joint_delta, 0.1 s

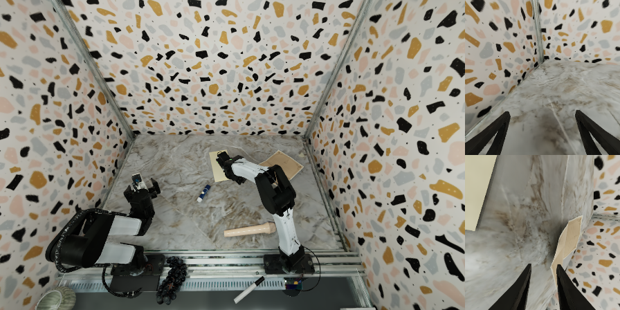R joints 34 122 87 -48 44 -8, 411 -163 68, 47 -52 -72, 45 -56 70, 37. L joints -9 80 7 59 -36 -3, 320 355 116, 86 46 -20, 45 -89 -9, 94. Camera -132 -58 884, 63 -2 -77, -1 -100 2

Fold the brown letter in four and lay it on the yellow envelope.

R492457481501534476506
